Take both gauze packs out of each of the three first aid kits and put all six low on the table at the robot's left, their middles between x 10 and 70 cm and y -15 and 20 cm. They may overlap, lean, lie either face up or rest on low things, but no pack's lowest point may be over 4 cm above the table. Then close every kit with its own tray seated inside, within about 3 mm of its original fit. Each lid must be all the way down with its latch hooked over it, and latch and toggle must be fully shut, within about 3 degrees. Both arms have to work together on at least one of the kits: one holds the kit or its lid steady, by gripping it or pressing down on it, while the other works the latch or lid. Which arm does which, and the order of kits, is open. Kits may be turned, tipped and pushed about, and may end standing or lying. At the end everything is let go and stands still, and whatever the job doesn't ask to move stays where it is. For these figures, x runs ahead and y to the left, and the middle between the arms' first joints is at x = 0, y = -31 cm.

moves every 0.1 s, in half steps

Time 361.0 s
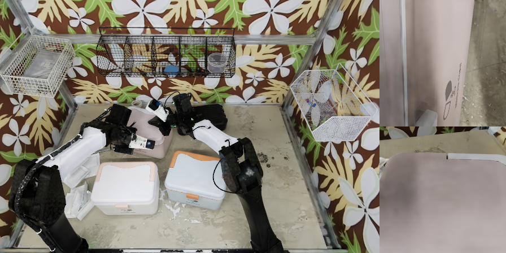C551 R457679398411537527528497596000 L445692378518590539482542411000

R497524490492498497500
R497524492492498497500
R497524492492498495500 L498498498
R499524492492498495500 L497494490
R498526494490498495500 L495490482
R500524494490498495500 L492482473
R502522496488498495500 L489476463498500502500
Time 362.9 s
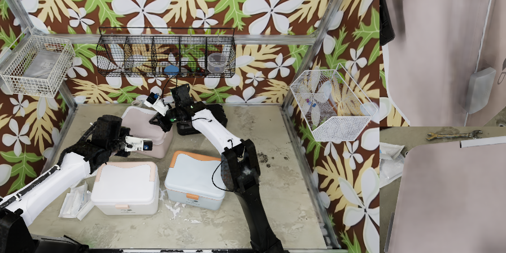C551 R459675394416551519529513595000 L444672376517566574490575435000

R479410530534498521500 L482572450471502514500
R479410530534498521500 L482574448471502514500
R480414528534498521500 L484566453471502512500
R482426525531498519500 L485552459475502510500
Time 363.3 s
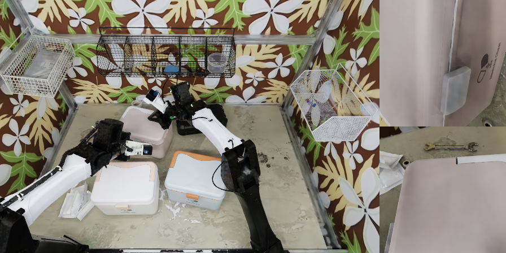C551 R458671396415548521528508596000 L443677373515570570488571431000

R484442519525498514500 L488534469481502509500
R489450515521498512500 L490524475485502507500
R491460511517498509500 L493518481490500505500
R495474508511498507500 L497510490494500503500
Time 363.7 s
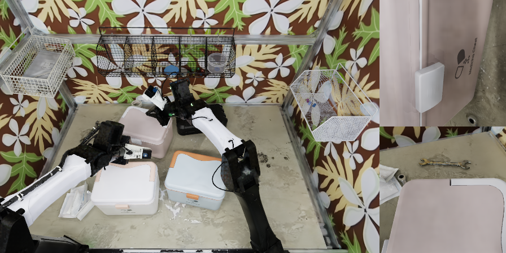C551 R457666398413542524528502596000 L442681370513575565486566427000

R498484502506498504500 L498504496
R500488500 L500502500
R500492500
R502494500
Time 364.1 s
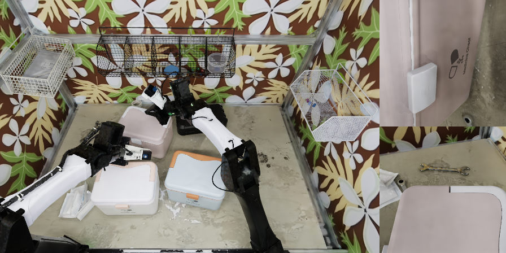C551 R456664398412540524527501596000 L442681369512576564485565426000

R502496500
hold
R502502498
R502504500
R502504500
hold
R502504498
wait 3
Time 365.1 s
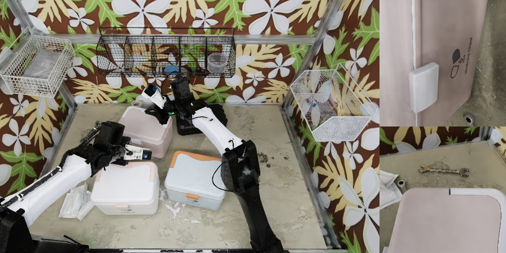C551 R456664398412540524527501596000 L442681369512575565485566426000

hold
hold
R500508504502502500500 L502508498492506499500
R497512510 L504516496484510501500
R491532515504502502500 L507522509472514502500
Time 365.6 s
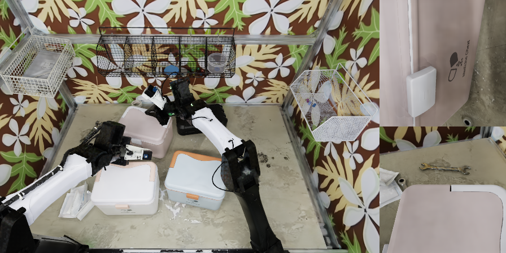C551 R456665398412540524527501596000 L443682369513577562484564424000

R486544523506502502500 L508522521464518501500
R482570527 L505522535468516501500
R479586530 L503526532472514500500
R484602527 L504532520480512500500
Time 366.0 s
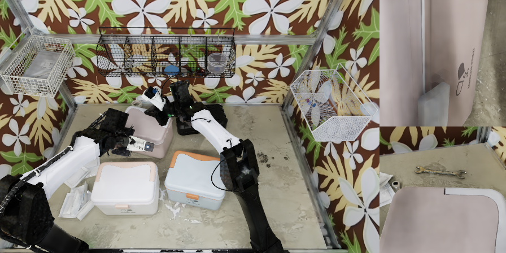C551 R455668400411538525527498596000 L444685377515584552480554418000

R486610521 L503536516488508499500
R493596513 L502536506492506499500
R495574512498502498500 L500536506494506498500
R495554510 L498534502494504500500
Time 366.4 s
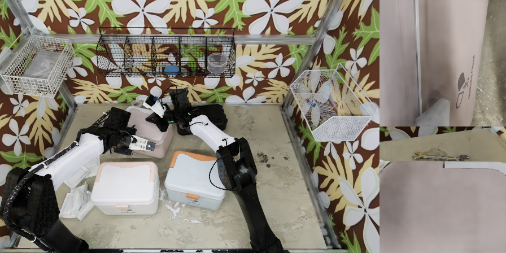C551 R454678401411539524526500596000 L445688379516585550479552417000

R495546510498504498500 L496534496492504499500
R497546508 L497528494492504501500
R497544508 L497522494492504499500
R497540508 L497520494492504499500
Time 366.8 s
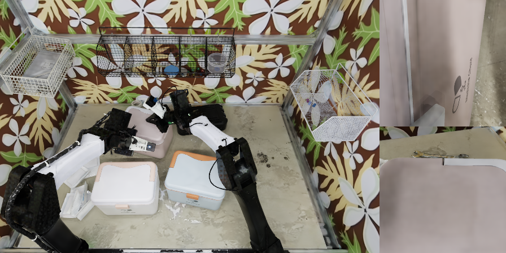C551 R454679401411539525527499596000 L445690379516586549479551417000

R495536508 L497520494492504499500
R495538508 L497518494494504500500
R495538508 L495518494494504500500
R495536508 L497516494494504500500
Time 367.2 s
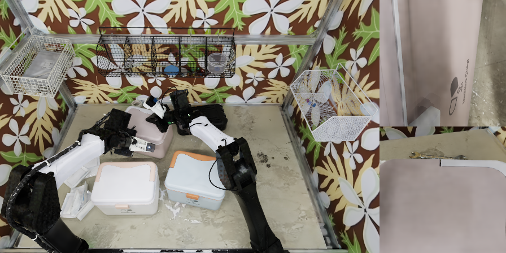C551 R454679402411538526527498596000 L444691379517586548479550416000

R498536504494502498500 L498512494
R500534500492500495500 L500506496
R502534498490500495500 L500502496
R502534496490500495500
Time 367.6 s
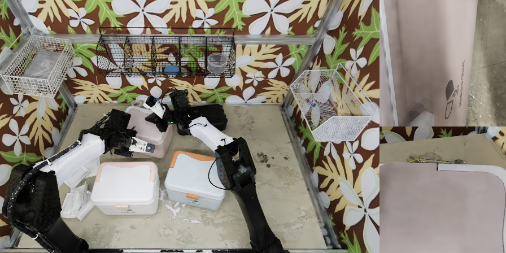C551 R453679402411536526527497596000 L445692378518587546478549416000

R502532494491500493500 L498500498
R504532494491500493500 L498500498
R504532494491502493500 L498500498
R504530494491502493500
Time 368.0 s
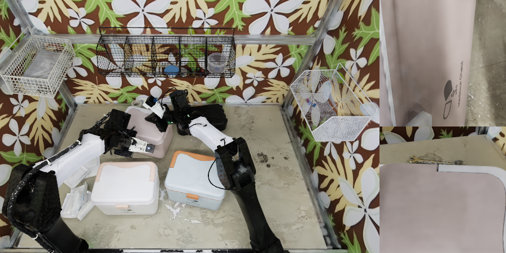C551 R453679402410536526527497596000 L445692378518587546478549416000

R504530494491502493500
R504530494491502493500
R504528494491502493500
R504528494490502495500
R504528494490502495500
R504528494490502495500
R504528494493502493500
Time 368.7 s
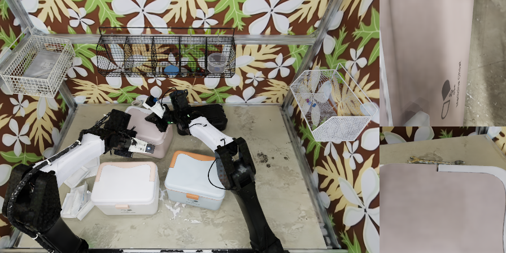C551 R453679402410536526527497596000 L444693378518587546478549415000

R504528494493500493500
R504528494493500493500
R504528494493502493500
R504528494492502495500
R504528494492502495500 L501498508
R502528494492502495500 L503500514
R503528490493502493500 L506500525
R501528488493502493500 L509496533
R501528488493500493500 L508492531
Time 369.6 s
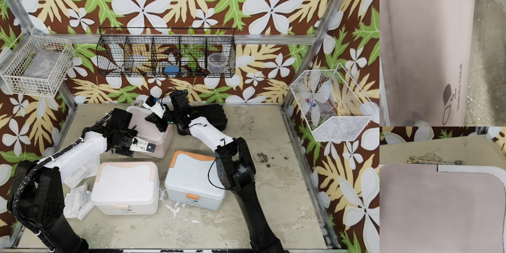C551 R453679402410536526527497596000 L445694379516589543477546414000

R501528486493500493500 L508488529
R501528486491500493500 L508482527508500497500
R501528486491500493500 L508480525510500497500
R503528486491500493500 L508478525510500497500
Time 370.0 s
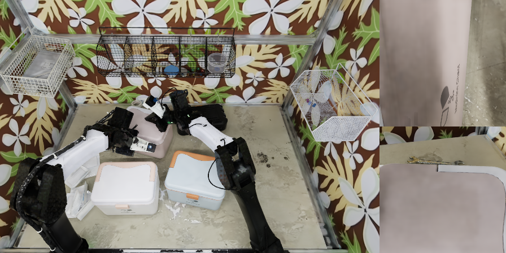C551 R453679402410536526527497596000 L445695380516590541477544413000

R501528486493500493500 L508478525512500497500
R501528486491500493500 L508478525512500497500
R501528486491500493500 L508478525512500497500
R503528486491500493500 L508480525512500497500
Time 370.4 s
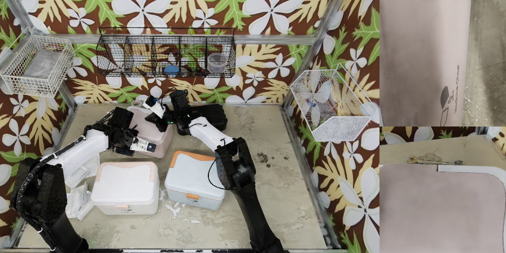C551 R453679402410536526527497596000 L445695380516590541477544413000

R501528486491500493500 L508480525512498497500
R503528486491500493500 L508480525512498497500
R501528484491500493500 L508480523512498497500
R501528484491500493500 L506482521510498497500
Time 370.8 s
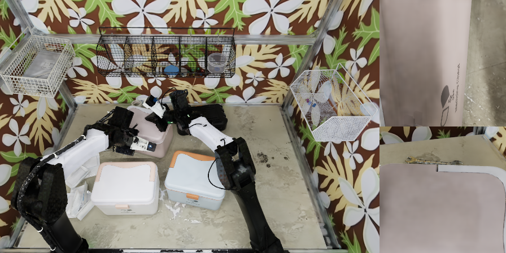C551 R453679403411536527528496596000 L445695380516590542477544413000

R501528482490500495500 L507482519510498497500
R502528480490498495500 L507484517508500497500
R502528478488498495500 L505488512506500497500
R502530476487496493500 L505490510506500497500
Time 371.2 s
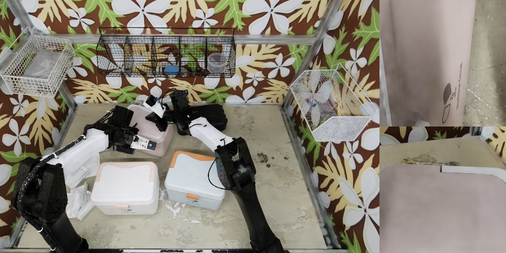C551 R453679404411535529529496595000 L445694382516588544477547415000

R500530476487496493500 L505492506
R500530476489496493500 L504494502
R500530476489496493500 L504496500
R500530474489494493500
